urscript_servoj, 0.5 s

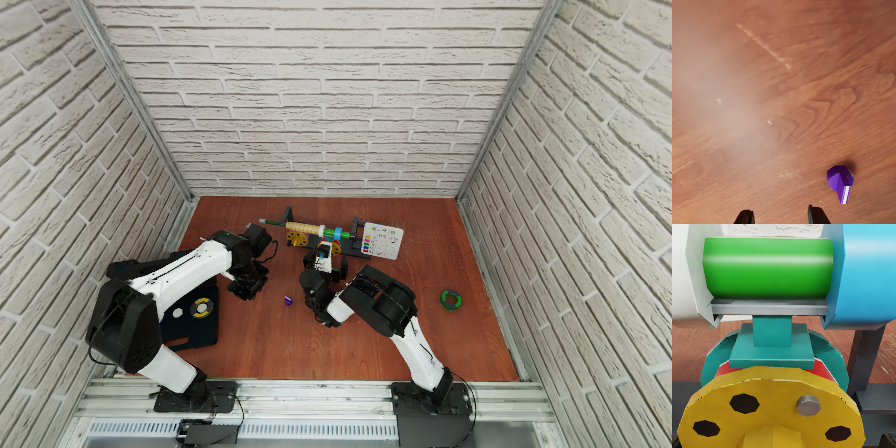R joints 53 126 54 61 64 9, 397 -36 101, 97 -21 -9, -21 -98 2, 92. L joints -25 92 68 -65 0 -86, 252 180 107, 0 -1 -100, 87 -50 1, 27. Camera -112 -58 881, 63 0 -78, 1 -100 0
servoj([0.9194, 2.1958, 0.9499, 1.0613, 1.1200, 0.1547]) # right
rq_move(2) # right
servoj([-0.4448, 1.6104, 1.1836, -1.1346, 0.0008, -1.5014]) # left
rq_move(182) # left

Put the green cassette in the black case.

servoj([1.0132, 2.0264, 0.8069, 0.7090, 1.1937, 0.4760]) # right
rq_move(0) # right
servoj([-0.6217, 1.7825, 1.3275, -1.1052, 0.0011, -1.6737]) # left
rq_move(185) # left
